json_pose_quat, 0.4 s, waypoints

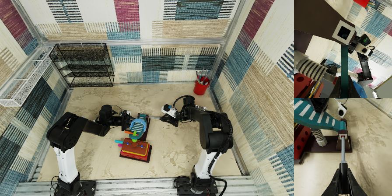R 354 -167 90, 19 83 -52, 97 -22 0, 16. L 321 -5 123, 0 -99 -11, 46 -10 88, 10. Camera -122 -65 881, 63 0 -77, -3 -100 -2
{"right": {"position": [0.354, -0.167, 0.090], "rotation": [0.305, -0.682, -0.543, -0.384], "gripper": 0.016}, "left": {"position": [0.321, -0.005, 0.123], "rotation": [0.647, 0.724, 0.177, -0.159], "gripper": 0.010}}

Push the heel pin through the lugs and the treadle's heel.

{"right": {"gripper": 0.000}, "left": {"position": [0.324, -0.005, 0.122], "rotation": [0.648, 0.723, 0.180, -0.156], "gripper": 0.000}}
